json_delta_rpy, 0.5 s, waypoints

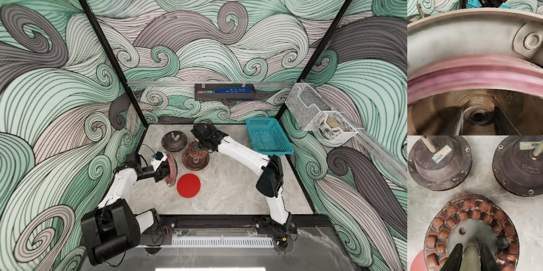R 380 90 186, 49 30 -82, 43 -90 -7, 19. L 247 241 163, 41 -81 -43, -84 -51 17, 37. Camera -55 60 795, 65 0 -76, 0 -100 0

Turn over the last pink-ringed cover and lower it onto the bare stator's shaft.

{"right": {"position": {"x": 5.7, "y": 24.1, "z": -47.3}, "rotation": {"roll": -3.1, "pitch": -2.6, "yaw": -3.3}, "grip": 0.00}, "left": {"position": {"x": 0.1, "y": -0.4, "z": -0.6}, "rotation": {"roll": -0.2, "pitch": 0.5, "yaw": 0.2}, "grip": 0.00}}
